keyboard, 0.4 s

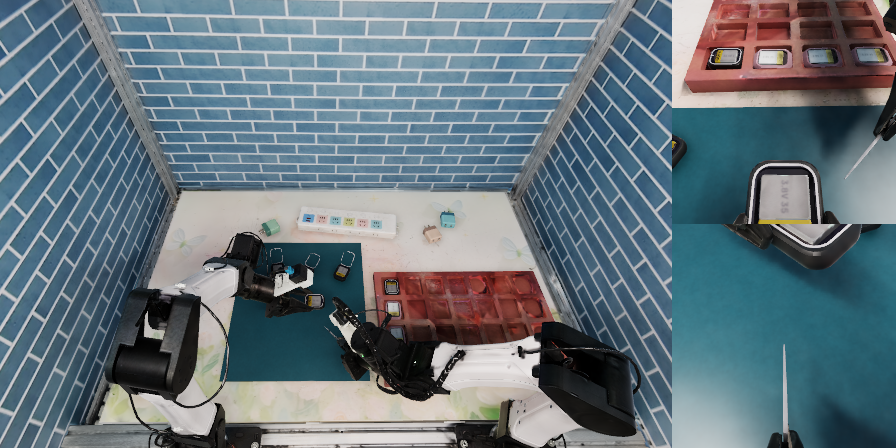R 29 813 318, -55 66 51, 71 5 70, 3. L -56 776 405, 86 51 1, 2 0 -100, 36. Camera 881, 1 77 64, 100 -2 0

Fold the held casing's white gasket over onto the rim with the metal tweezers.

R> a2 f27 w2 k1 x3 L> x7
